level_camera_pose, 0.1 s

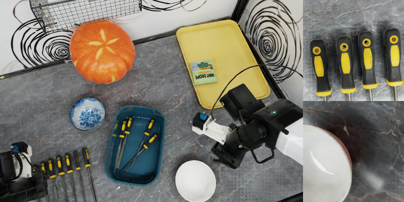R 177 633 134, -29 95 -11, 58 26 77, 26. L -327 689 75, -8 94 33, 97 0 23, 27. Camera 754, 0 90 43, 100 0 0
R544658284471595489558526577026 L418672269492594533597500523027

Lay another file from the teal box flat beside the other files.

L428669271495596529599500517028
